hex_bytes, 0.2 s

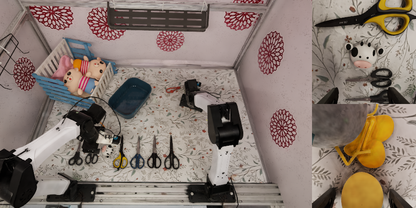R 225 899 568, 16 89 42, 94 -1 -34, 79. L -243 831 302, 6 100 0, -9 0 -100, 67. Camera 918, 2 85 53, 100 -2 0

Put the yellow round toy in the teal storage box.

80080080080080080027983A7F67FD7EB7E68A5465
